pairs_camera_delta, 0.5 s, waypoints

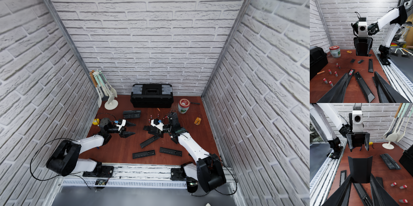R -32 187 773, -95 12 28, 9 -77 64, 40. L -147 183 776, 100 0 2, 1 77 -64, 60. Camera 932, -1 -64 -77

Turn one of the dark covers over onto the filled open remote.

R: position x=+35 y=+23 z=+69 rotation rx=-6.1 ry=+23.5 rz=-14.9 grip=-10 | L: position x=-1 y=+7 z=+7 rotation rx=-0.4 ry=-0.8 rz=+1.4 grip=-1
